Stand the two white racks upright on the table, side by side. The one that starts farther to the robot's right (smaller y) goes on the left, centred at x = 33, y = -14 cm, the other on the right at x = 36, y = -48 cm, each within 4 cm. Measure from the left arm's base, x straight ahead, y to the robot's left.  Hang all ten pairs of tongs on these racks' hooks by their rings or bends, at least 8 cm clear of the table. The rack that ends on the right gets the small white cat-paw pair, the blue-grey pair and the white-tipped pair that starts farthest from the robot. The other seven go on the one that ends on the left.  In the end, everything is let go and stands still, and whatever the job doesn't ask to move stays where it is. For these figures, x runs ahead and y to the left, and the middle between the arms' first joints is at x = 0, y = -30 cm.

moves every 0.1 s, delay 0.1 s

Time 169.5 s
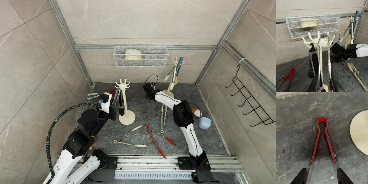C550 R535708409513578561598499479050 L473626338541511591591502459021

L498488508506497496490
L497487505506498496490
L497485502507498496490
L496484500507498496490
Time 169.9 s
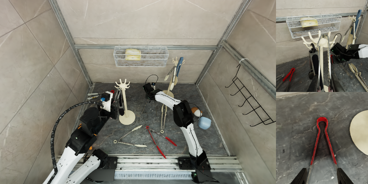C550 R535708409513578561598499479050 L473627340539512591592502460021

L496484499507498496490
L496484498507499496490
L496484498507499496490
L496486498506499496490
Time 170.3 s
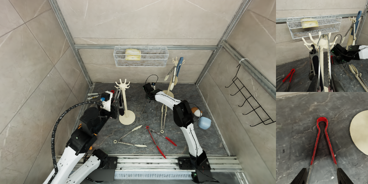C550 R535708409513578561598499479050 L473626340539510591592501460021

L497489498504499497490
L498493499502499498490
L499498500
hold
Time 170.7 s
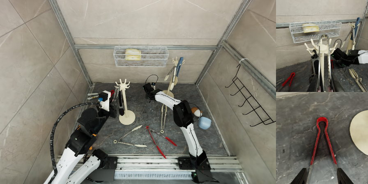C550 R535708409513578561598499479050 L472623340539505592592500461021

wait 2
L499500500
L499501501
L499503503
L499505506
L500506506
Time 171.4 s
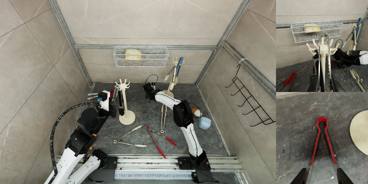C550 R535708409513578561598499479050 L471623341537504593593500463021

L503507505
L504507503
L505507503
L504509503
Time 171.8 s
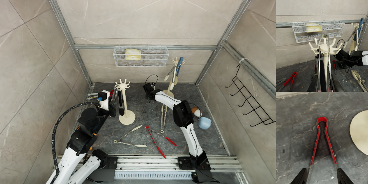C550 R535708409513578561598499479050 L471624342536504593593500464021

L504510502
L504512502
L503511501
L503509500
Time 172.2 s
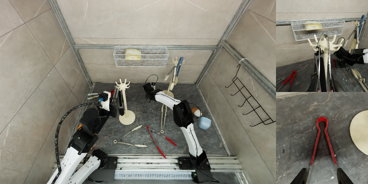C550 R535708409513578561598499479050 L471627343537506593593500463021

L503508500
L503510500
L503512500
L503514501
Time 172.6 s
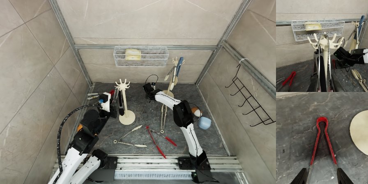C550 R535708409513578561598499479050 L471628343537503593593500463021

L503515502499502501490
L504515504501502501490
L505517506502502501490
L505517507503502500490
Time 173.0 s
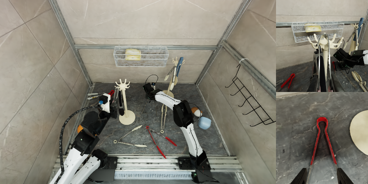C550 R535708409513578561598499479050 L471629343537499593593499463021

L505518507503501500490
L504519507503501500490
L504519507503501501490
L505519508504501500490
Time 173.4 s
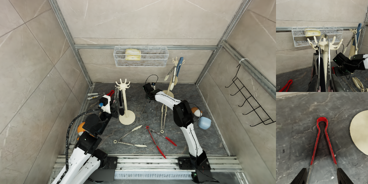C550 R535708409513578561598499479050 L472630344537489592593498462021

L505520509505501500490
L505520509506500500490
L505520510506500500490
L505519510505500501490
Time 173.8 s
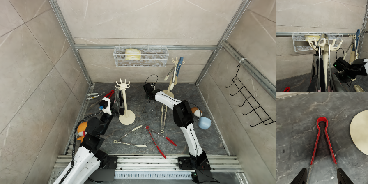C550 R535708409513578561598499479050 L472631345536478590592498462021

L506518510504500502490
L505518509503500502490
L505518509503500502490
L505518509503500502490
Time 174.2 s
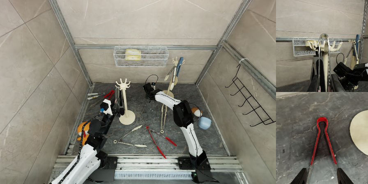C550 R535708409513578561598499479050 L473632346535468588592498462021

L505518509503500502490
L504518508
L504517507498500504490
L503517506496500505490
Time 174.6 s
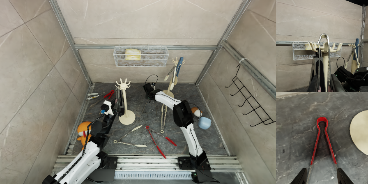C550 R535708409513578561598499479050 L473632347534460585592498462021

L503517506495500505490
L503517506495500505490
L504518506495500505490
L504517506495500505490
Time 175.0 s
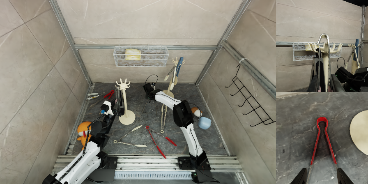C550 R535708409513578561598499479050 L473632347534460585593498462021

L504517506495500504490
L503515505495500503490
L502512504496500502490
L501508503496500502490
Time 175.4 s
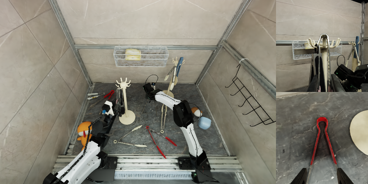C550 R535708409513578561598499479050 L474635348535463586593500462021

L500502501
L499490497503501498490
L498481495507501496490
L498481495507500496490
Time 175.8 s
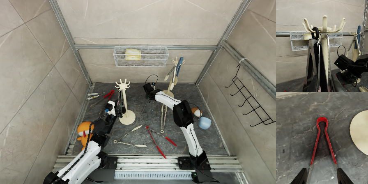C550 R535708409513578561598499479050 L475642350537472589592501462021

L497480495507500496490
L497484496506500497490
L498485496505500497490
L498486497505500497490
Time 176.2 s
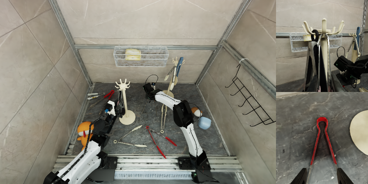C550 R535708409513578561598499479050 L475641350537471588592501461021

L498487497504500497490
L498487497504500497490
L498487496504500498490
L498487496504500498490
L498488497504500498490
L498488497504500498490
L498492497503500498490
L499496497502500499490
L499501497
L499506497500500500490
L498509497
L498513496
